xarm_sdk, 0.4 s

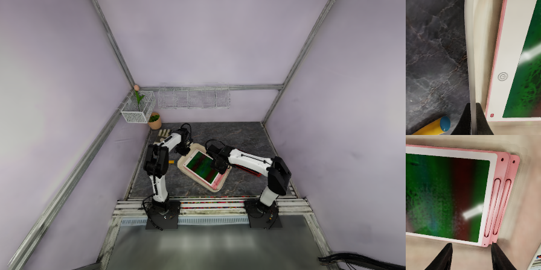R 207 -35 102, 4 10 -99, -53 -84 -10, 45. L 351 201 59, -2 -6 -100, -55 -83 6, 3. Camera -110 62 879, 63 -1 -78, -1 -100 0
right.set_servo_cartesian([207.2, -35.0, 101.7, -174.1, 1.1, -31.8])
right.set_gripper_position(421)
left.set_servo_cartesian([351.0, 201.0, 58.7, 176.6, -1.1, -33.5])
left.set_gripper_position(23)

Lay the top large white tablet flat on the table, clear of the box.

right.set_servo_cartesian([205.0, -46.4, 68.9, -176.4, 0.4, -33.4])
right.set_gripper_position(419)
left.set_servo_cartesian([332.8, 205.0, 35.4, 174.8, 4.0, -33.9])
left.set_gripper_position(0)
